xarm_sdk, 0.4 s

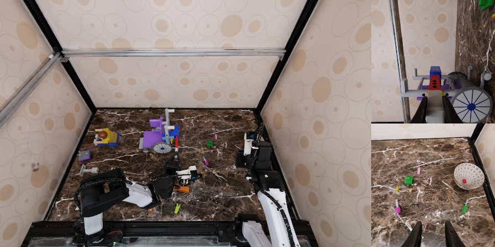R 279 -320 210, 76 -3 -65, -4 -100 0, 31. L 299 -23 153, 97 -24 -1, -1 1 -100, 20. Camera -109 -58 888, 64 -1 -77, 0 -100 1
right.set_servo_cartesian([278.8, -319.6, 210.0, -179.7, -49.6, -2.7])
right.set_gripper_position(281)
left.set_servo_cartesian([299.3, -23.4, 152.5, -90.7, 0.4, -103.8])
left.set_gripper_position(177)

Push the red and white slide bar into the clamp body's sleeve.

right.set_servo_cartesian([278.9, -319.6, 210.1, -179.8, -49.6, -2.6])
right.set_gripper_position(278)
left.set_servo_cartesian([301.4, -21.7, 150.2, -91.3, 1.2, -103.3])
left.set_gripper_position(127)
